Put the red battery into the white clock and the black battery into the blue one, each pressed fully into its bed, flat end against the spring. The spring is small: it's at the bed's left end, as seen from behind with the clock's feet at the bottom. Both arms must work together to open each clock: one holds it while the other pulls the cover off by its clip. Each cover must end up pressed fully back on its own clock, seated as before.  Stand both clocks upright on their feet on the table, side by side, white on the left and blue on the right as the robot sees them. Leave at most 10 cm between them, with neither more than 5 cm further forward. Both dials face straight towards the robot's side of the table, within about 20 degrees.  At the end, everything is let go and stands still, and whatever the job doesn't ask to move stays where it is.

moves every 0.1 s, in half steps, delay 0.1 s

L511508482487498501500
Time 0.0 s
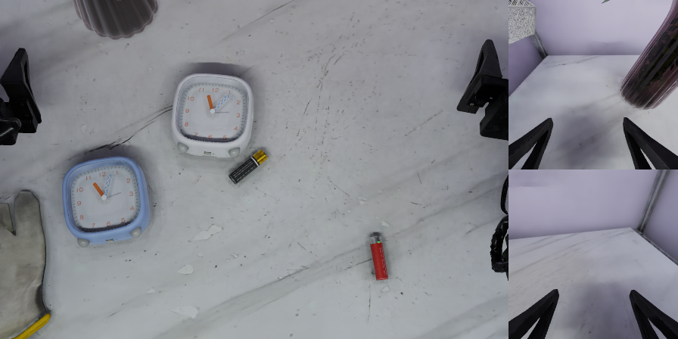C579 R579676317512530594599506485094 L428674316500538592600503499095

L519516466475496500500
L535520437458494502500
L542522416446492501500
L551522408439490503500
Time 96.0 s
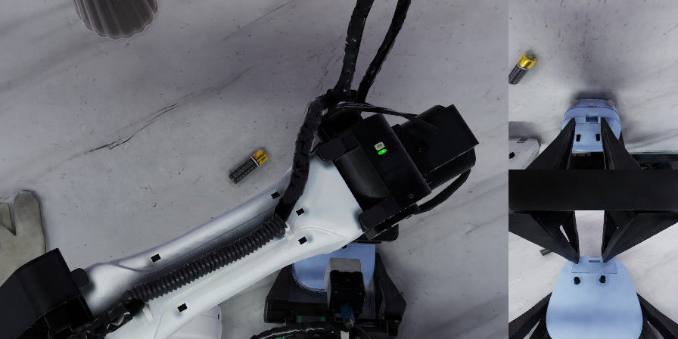C579 R524689263504538592600501495091 L523683273500600499600500497035

L505504497
L505504497
L505504497
L505504497
L504504499
L504506499
L504504499
L502504499
L500504500
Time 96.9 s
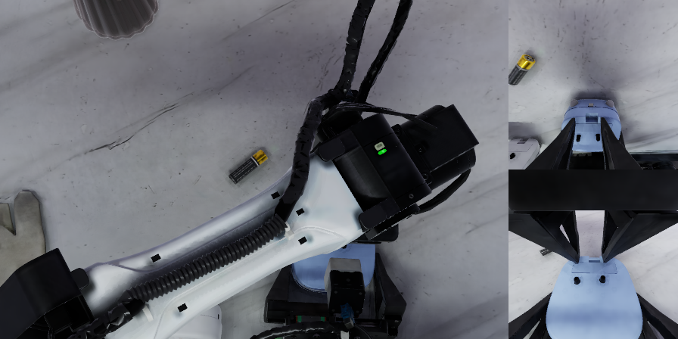C579 R524689263504538592600501495091 L523683273500600499600500496035

L500504500
L500504500
L501504498
L501504498
L501504498
L500504500
L502506499500500500465
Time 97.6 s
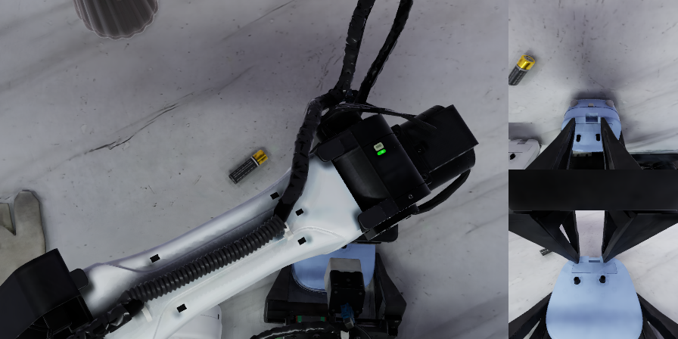C579 R524689263504538592600501495091 L523683273500600500600500496035

L506508500500500500465
L502508499499500502486
L502508499499498504486
L500500500499498502486
L500492500
L498482499
L497470497499498504490
L495458497
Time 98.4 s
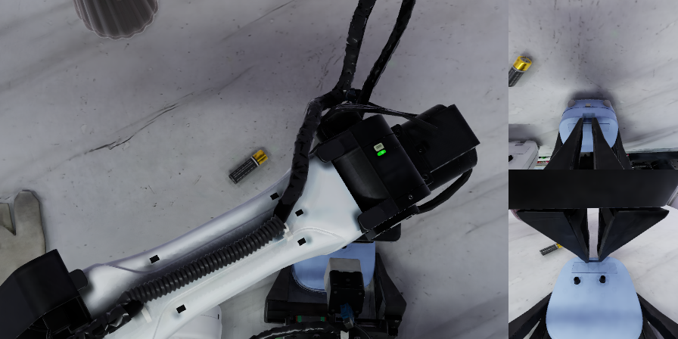C579 R524689263504538592600501495091 L524683273501600500600499495014

L493446496498498506490
L493444496
L493450496
L489470493498498506490
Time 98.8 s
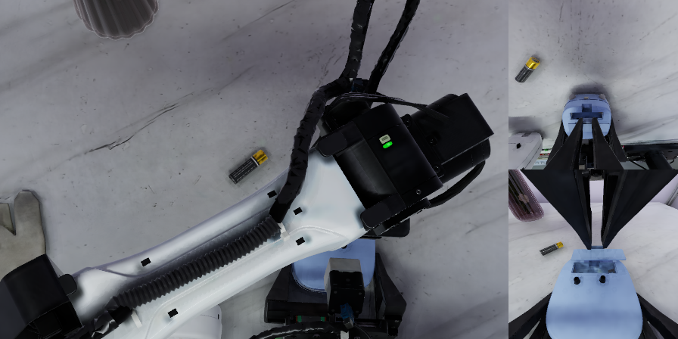C579 R524689263504538592600501495091 L526676274503600501600497495014

L489482493
L489490493
L493488496
L495488497
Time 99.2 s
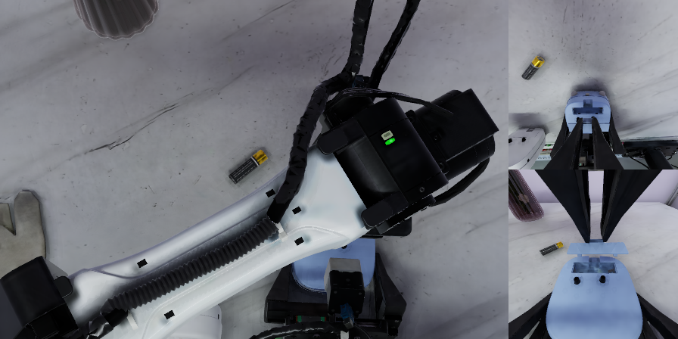C579 R524689263504538592600501495091 L525675273501600500600499495014

L497488497
L495488497
L495488497
L495490497
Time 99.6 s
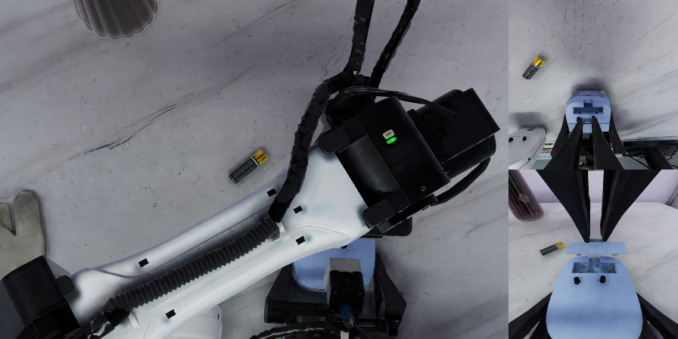C579 R524689263504538592600501495091 L525674273501600500600499495014

L497494497
L497498497
hold
hold
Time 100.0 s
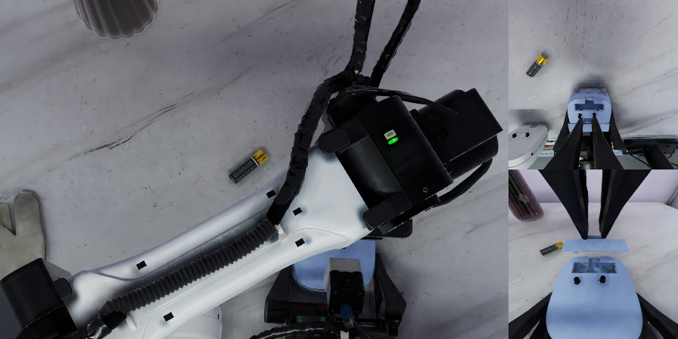C579 R524689263504538592600501495091 L524673273500600499600500496014

hold
hold
R500500500500500500514 L481492510504502493490
R500500500500500500505 L462482519507504489490
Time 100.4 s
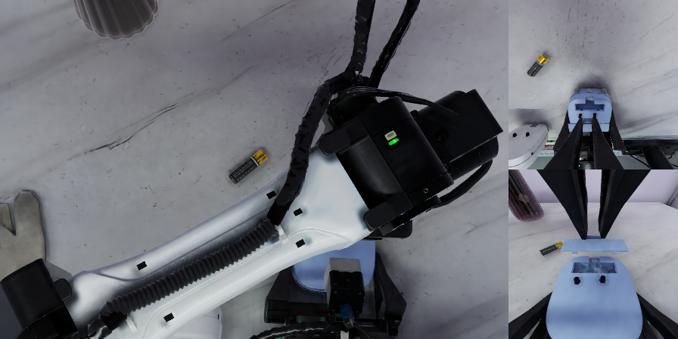C579 R524689263504538592600501495091 L524674273499600499600501496015

L420476523507506487490
R504494501 L398452534511506482490
R503490503 L375448536513506483490
R501484502504502501500 L368454532510508484490
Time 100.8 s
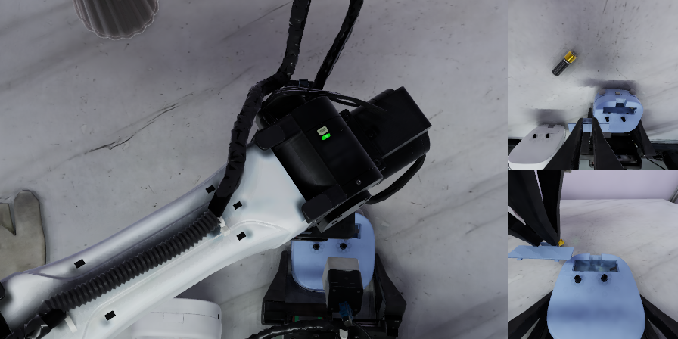C579 R523690262503540591600501496094 L506674274498600498600502496015

R500476500 L363468525509512490490
R501468498502502501500 L362476522508512492490
R503460495499502498500 L361478518506514493490
R506454491497500495500 L358476515506514493490
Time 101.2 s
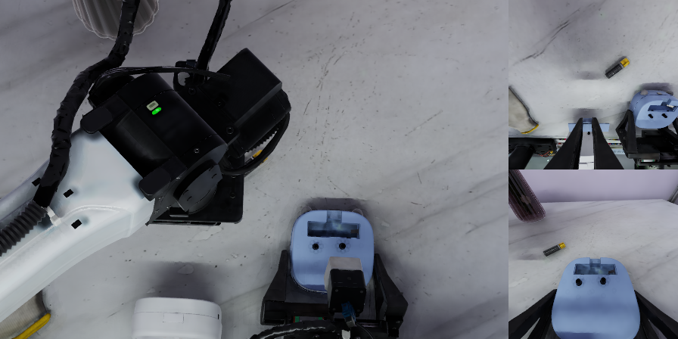C579 R523686262503540591600503496094 L481672276499600498600501497015

R511454488489500493500 L358476513505516495490
R518458486482500489500 L361478511505516495490
R523460483469500486500 L386482508505512495490
R528462480455500482500 L408486505505510497490
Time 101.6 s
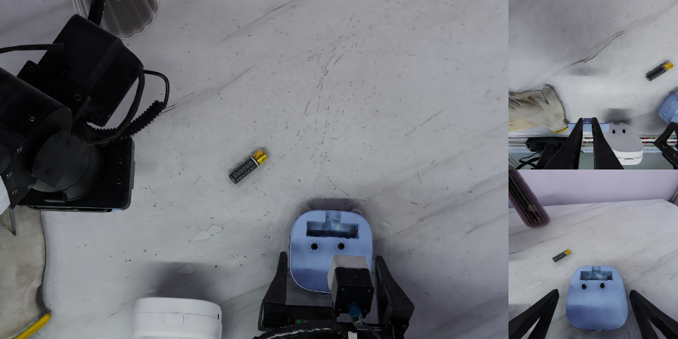C579 R522678260501547588600505496094 L457669279500600499600500498015

R521480491440512484500 L450492502503508497490
R515500500429524486500 L481498501502506499490
R497522520421542494480
R484536529418554499480
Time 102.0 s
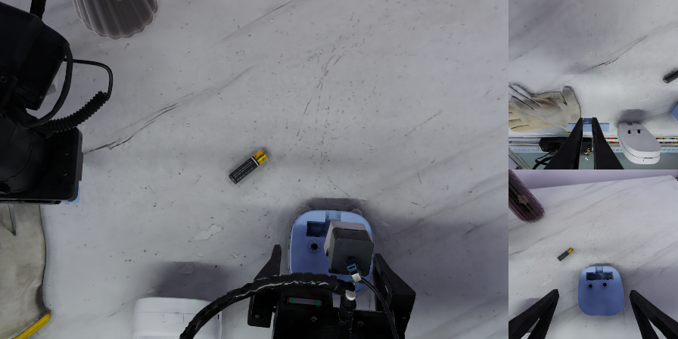C579 R519672263507570571599505485086 L451669280499600499600501497015

R472540538415564509469
R465536539415568515480
R458536541419570525470
R453538539422570531480
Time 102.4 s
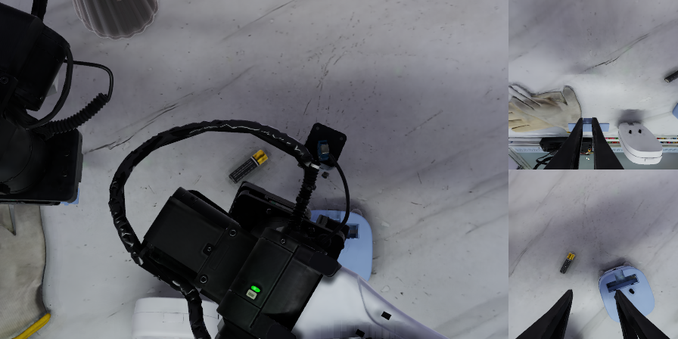C579 R509675277515592536587505451046 L451669280499600499600501496015

R453544539429566535487 L501494502
R452546541439560538500 L501494502
R468536527458540526500 L501496502
R481526518476522514500
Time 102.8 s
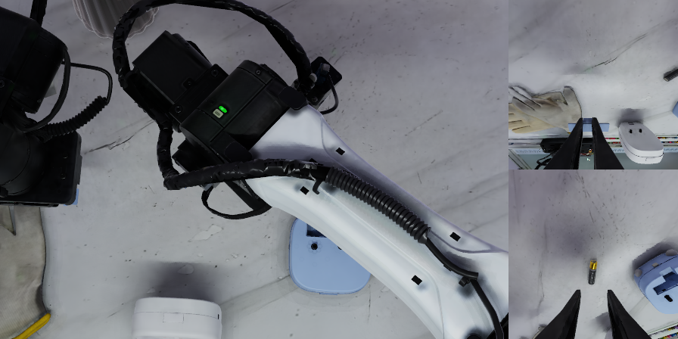C579 R500681290500600508566506425034 L451669280500600501600500495015

R496516499484510504500
R500512494490504499500
R506514491491502496500
R508516492491502494500
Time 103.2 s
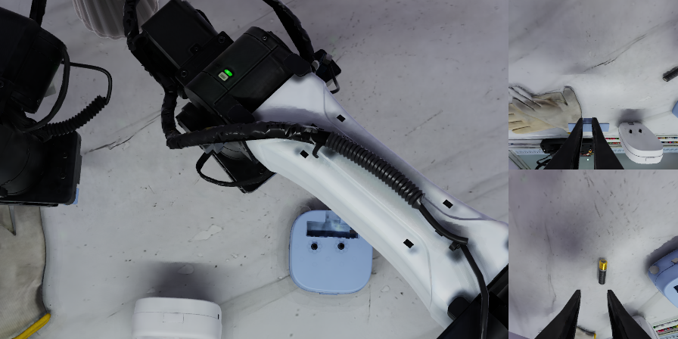C579 R499680290495600504563506423034 L451669280500600501600500495015

R510516492493500494500
R512516495493500494500
R510514494493500494500
R508512494495500495500
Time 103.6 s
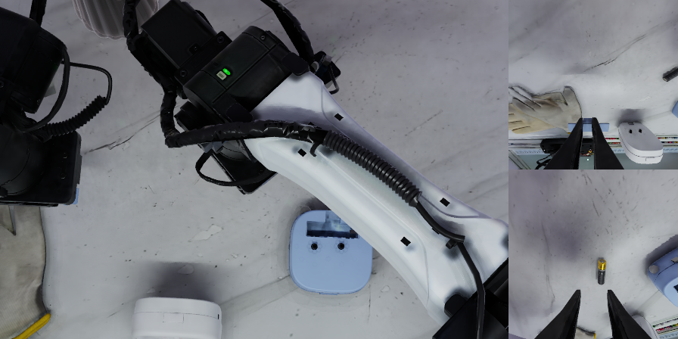C579 R499682290497600502563504422034 L451669280500600501600500495015

R503504497
R502498501
R501496502
hold
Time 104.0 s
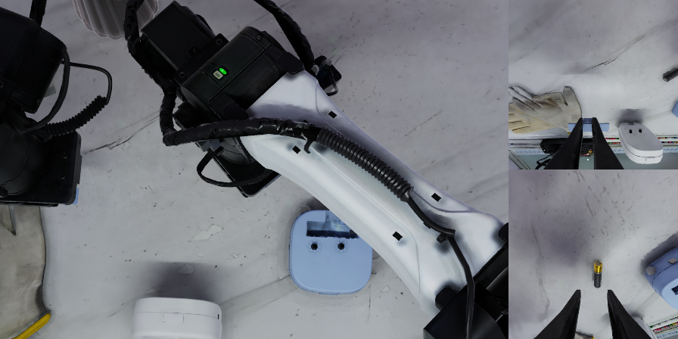C579 R500683289498600501563502422034 L451669280500600501600500495015

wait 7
R499504504503500503500
R500512506505500503500
R503530503
R508544502
R508542502503500503500
R507538506503500503500
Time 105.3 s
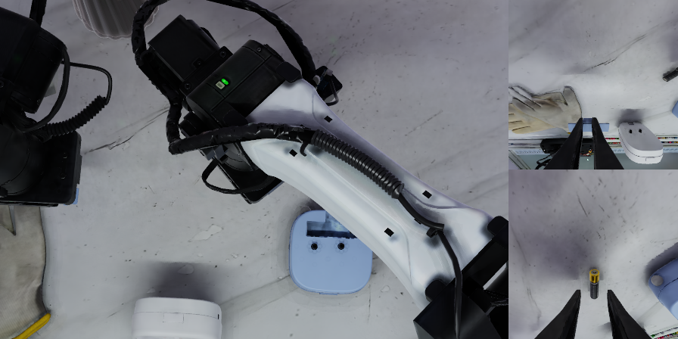C579 R501690287500600499563500422034 L451669280500600501600500495015

R502524509
R502518509
R502510507
R503504505
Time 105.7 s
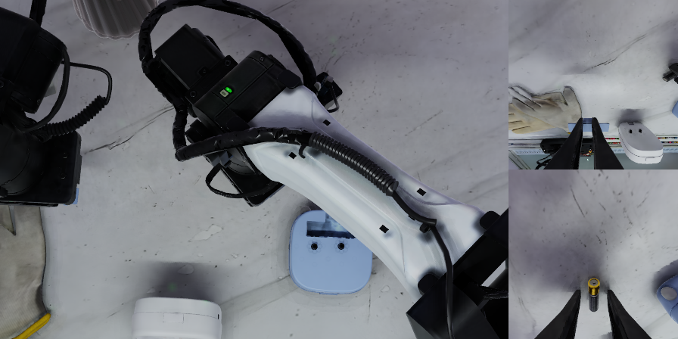C579 R501692288498600501563502422034 L451669280500600501600500495015

R505504503
R506504502
R506504502
R506504502
R506504502
R504502501
hold
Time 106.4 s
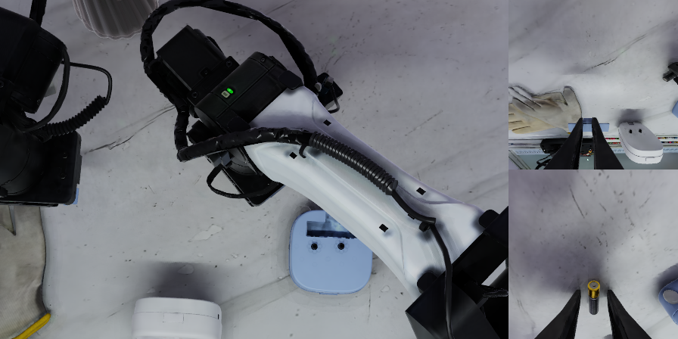C579 R501693288498600501563502422034 L451669280500600501600500495015

hold
hold
hold
R501500502500500500467
R501498502500500500467
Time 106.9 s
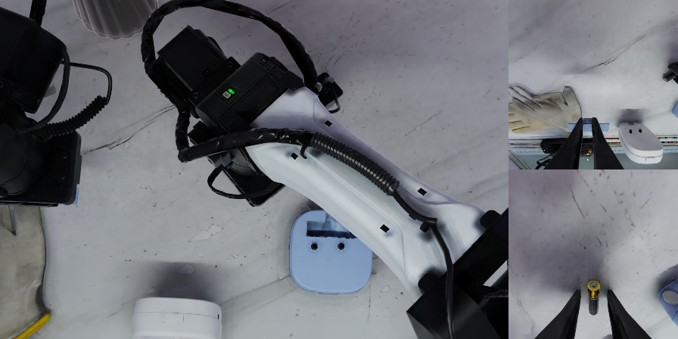C579 R501693288498600501563502422014 L451669280500600501600500495015

R499498502500500500487
R498498499500500500489
R497498497500500500489
R497498497500500500489
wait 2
R498480499
R500462500
R503440497502486501490
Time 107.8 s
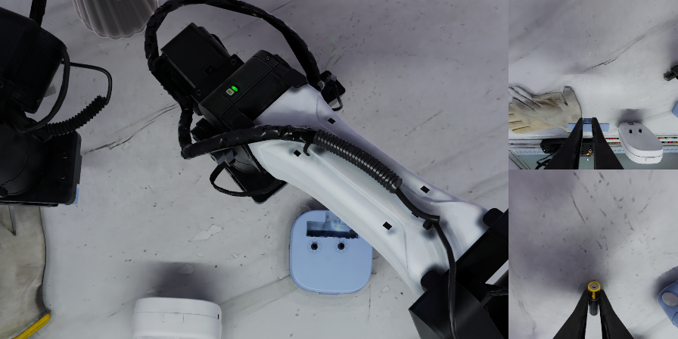C579 R502692289498600501563502422013 L451669280500600501600500495015

R508424492502474501490
R519424482502438501490
R525432475502408499490
R531448469502380499490
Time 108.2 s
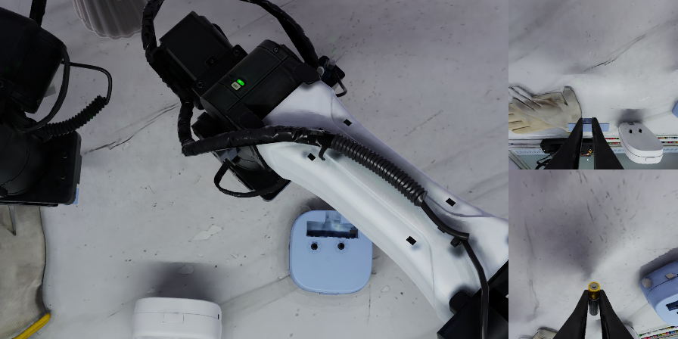C579 R503682288496600503578505438013 L451669280500600501600500495015

R536466464503362497490
R539480462503356495490
R538482464503354495490
R535482468505354497490
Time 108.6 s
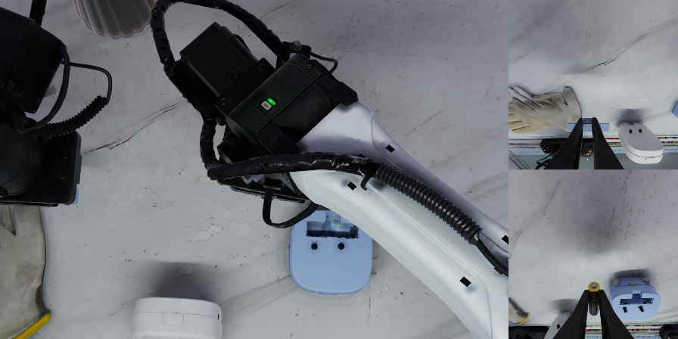C579 R509678281497600501600503499013 L451669280500600501600500495015

R534482472506354500490
R534484472506354500490
R534486474506354502490
R534486474504354501490
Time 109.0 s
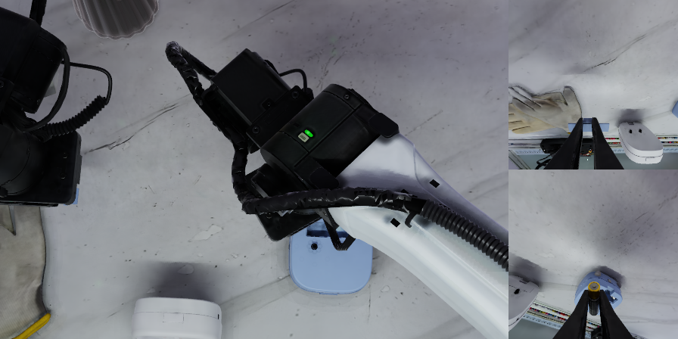C579 R515676275498600500577501564013 L451669280500600501600500495015

R534486472504354501490
R529492476506368502490
R521496481506384502490
R513514489504420501490
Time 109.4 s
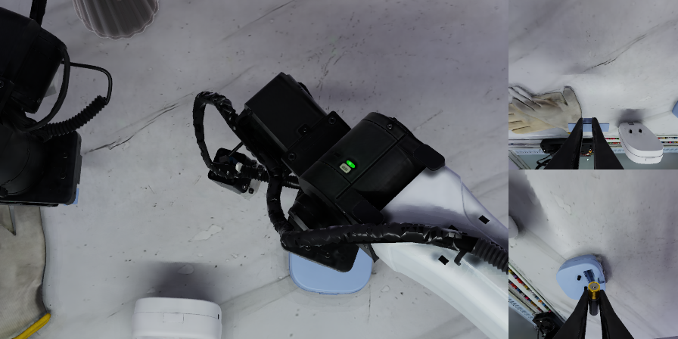C579 R521674270499600501523500597013 L451669280500600501600500495015

R507530496500450500490
R503530497498476499490
R500520500498494501490
R498512501
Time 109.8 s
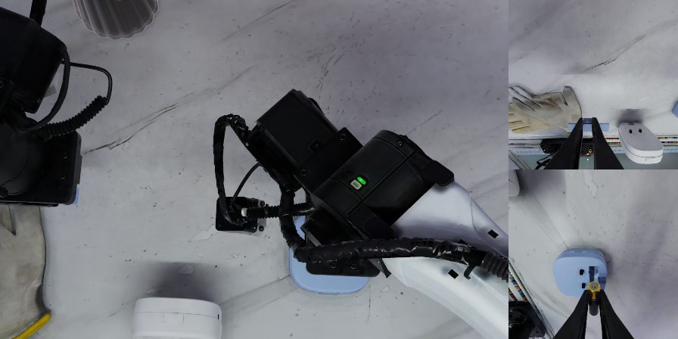C579 R522677269500600502504498600013 L451669280500600501600500495015

R498510501
R498510499
R498510499
R498510499
R499510498
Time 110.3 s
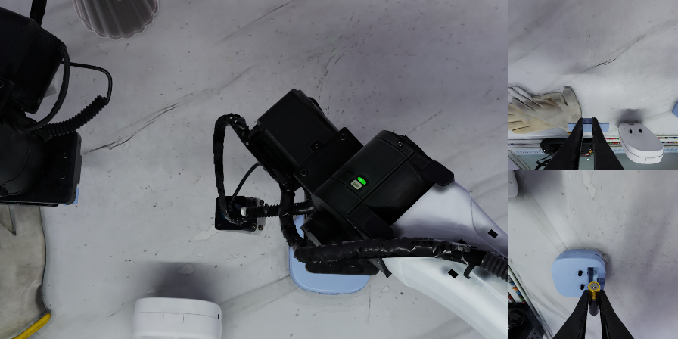C579 R522677269499600502504498600013 L451669280500600501600500495015

R499510498
R499508496
R497506497
R499502498
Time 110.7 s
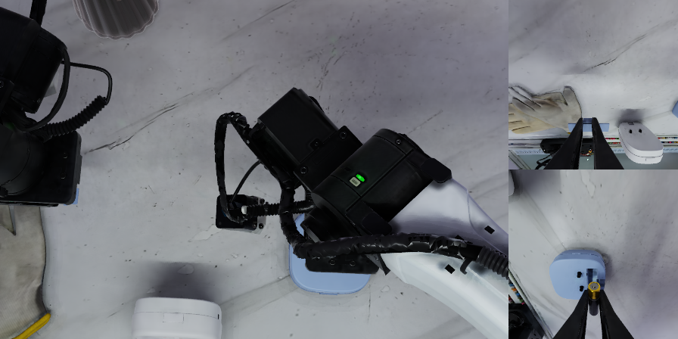C579 R522678269500600501505499600013 L451669280500600501600500495015

hold
hold
hold
R500506500
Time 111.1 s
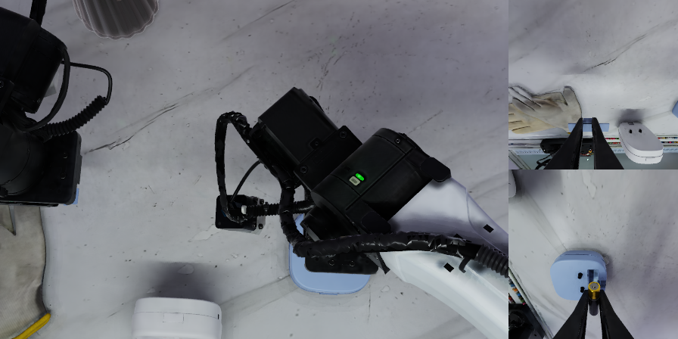C579 R522679269499600500505500600013 L451669280500600501600500495015

R502514501500502500490
R502524501
R502530501
R499526502
R498518501
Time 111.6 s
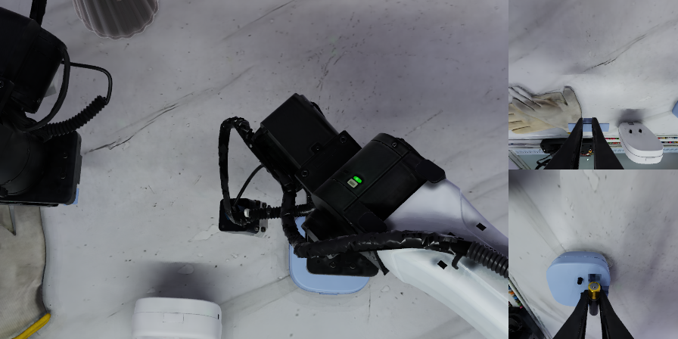C579 R523683268500600499505501600013 L451669280500600501600500495015

R497504503
R497498503
R497498503
R497498503
R497498503
R497498503
R497498503
R497498503
R497498503
R497498503
R497498503
hold
R495498503
R496498501
R496498501
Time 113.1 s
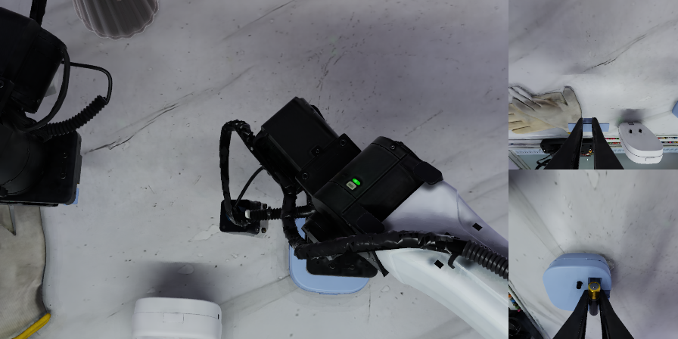C579 R523683268499600500506500600013 L451669280500600501600500495015

R496498501
R496498501
R496498501
R496498501
R498498501
R498498501
R497498503
R497498503
R499498504
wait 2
R503498495
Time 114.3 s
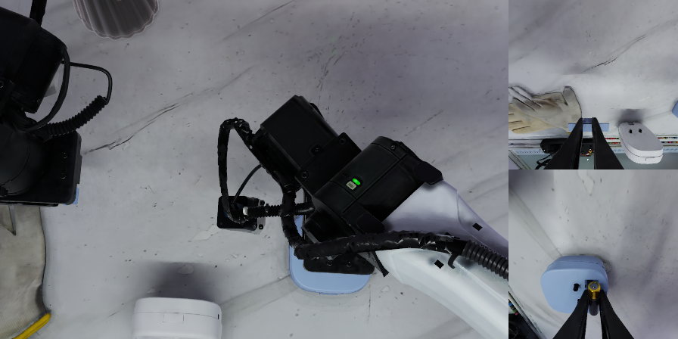C579 R522683269498600501506499600013 L451669280500600501600500495015

R503498495
R505498495
R506500493
R506500493
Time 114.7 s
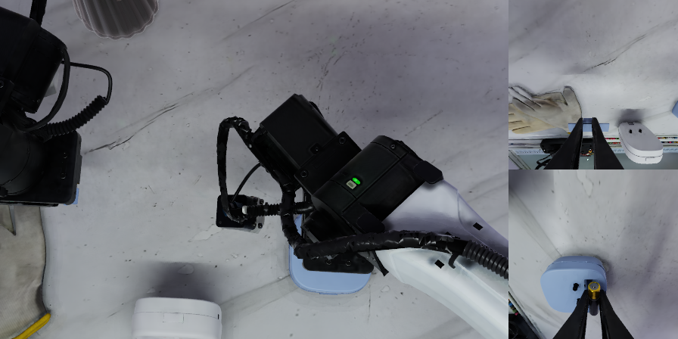C579 R522683270498600501506499600013 L451669280500600501600500495015

R505500495
R503500497
hold
hold
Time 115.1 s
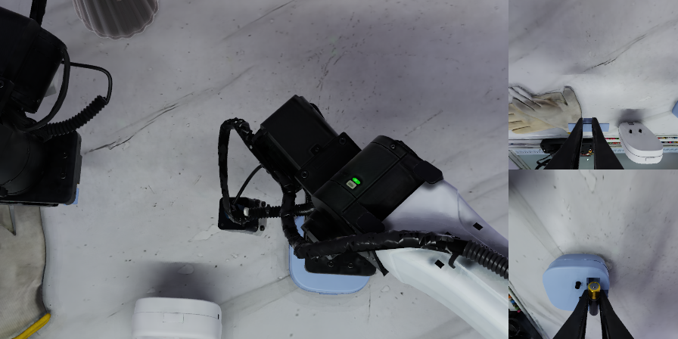C579 R523683269499600500506500600013 L451669280500600501600500495015

hold
R499500502500500500514
R499498502500500500511
R502484501500500500509
R502472499
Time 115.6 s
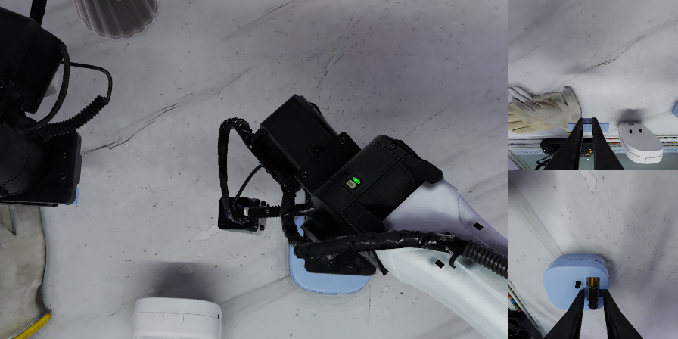C579 R522682269499600500506500600024 L451669280500600501600500495015

R507462498
R511456499502500501500
R517470498503500503487
R522484502503498503487
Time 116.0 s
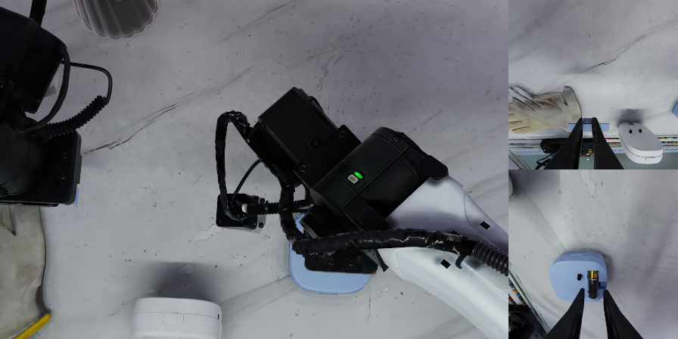C579 R523678269499600500506500600018 L451669280500600501600500495015

R524502502502500501483
R527520499499498498490
R516520494
R507512498
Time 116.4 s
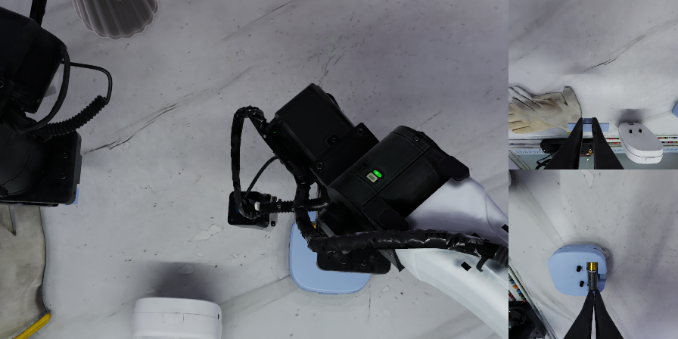C579 R526679269500600499507501600000 L451669280500600501600500495015

R501506502
R501504502
R502504501
R502504501
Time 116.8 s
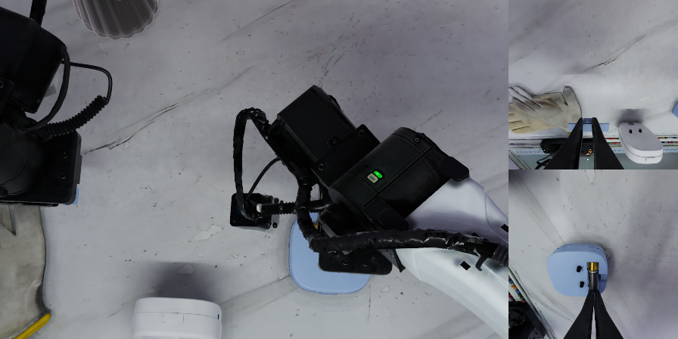C579 R526679269500600500507500600000 L451669280500600501600500495015

R502504501
R502504501
hold
hold
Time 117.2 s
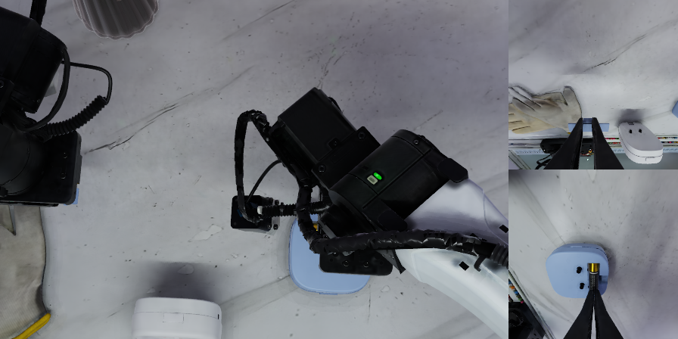C579 R526680269500600500506500600000 L451669280500600501600500495015

R501496502
R501496502
hold
hold
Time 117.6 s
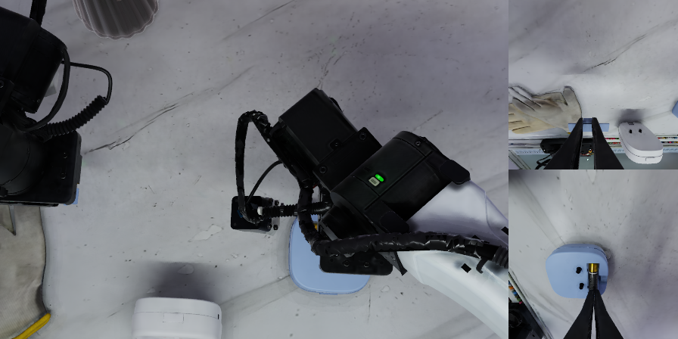C579 R526680269499600500505500600000 L451669280500600501600500495015

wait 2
R502504499
R504510499
R505522497
R505532497
R506540491495502497500
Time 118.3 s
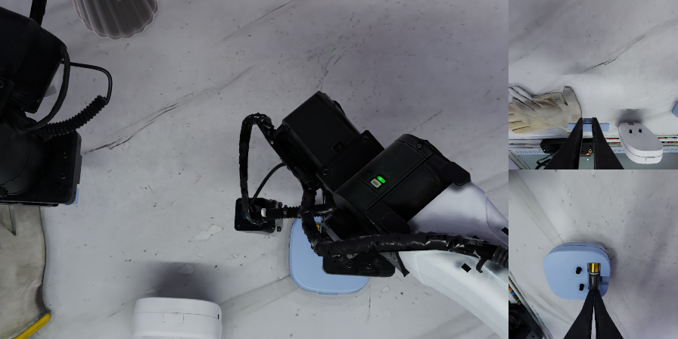C579 R527682268499600501506499600000 L451669280500600501600500495015

R513552483488502491500
R520560472481502485500
R528568462476500481500
R519542474485500488500
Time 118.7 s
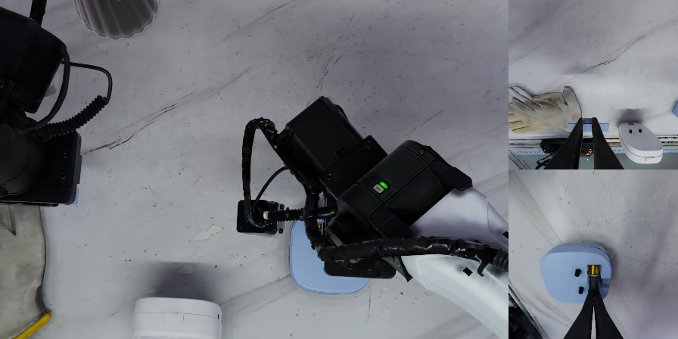C579 R528684268500600499506501600000 L451669280500600501600500495015

R504504491495502497500
R503478495498502499500
R501450498499500502500
R498434499
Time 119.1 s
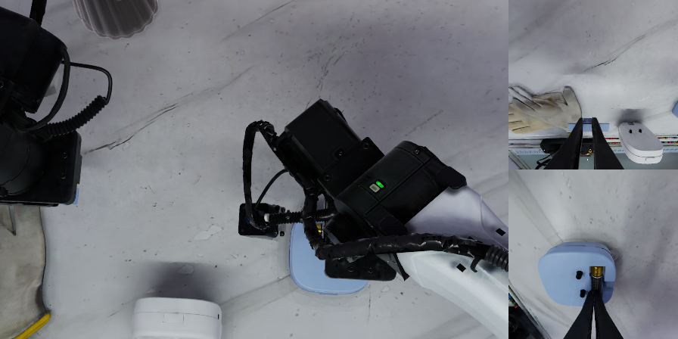C579 R528683267501600499506501600000 L451669280500600501600500495015

R495424505501500502500
R496452501
R501484496
R502500492
